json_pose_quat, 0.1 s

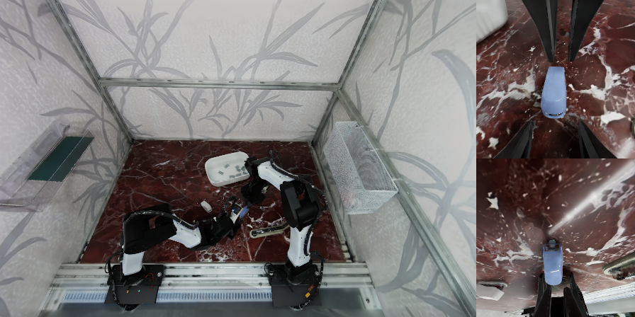R 273 -131 64, -25 26 -93, -73 -69 1, 11. L 226 -81 19, 64 -53 -55, -65 -76 -2, 47. Camera -130 -64 901, 63 -2 -78, -1 -100 3
{"right": {"position": [0.273, -0.131, 0.064], "rotation": [0.069, -0.902, 0.390, 0.171], "gripper": 0.011}, "left": {"position": [0.226, -0.081, 0.019], "rotation": [0.154, 0.825, -0.310, 0.447], "gripper": 0.047}}

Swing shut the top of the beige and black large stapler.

{"right": {"position": [0.282, -0.174, 0.109], "rotation": [0.045, -0.891, 0.438, 0.109], "gripper": 0.010}, "left": {"position": [0.211, -0.082, 0.061], "rotation": [0.201, 0.791, -0.358, 0.454], "gripper": 0.048}}
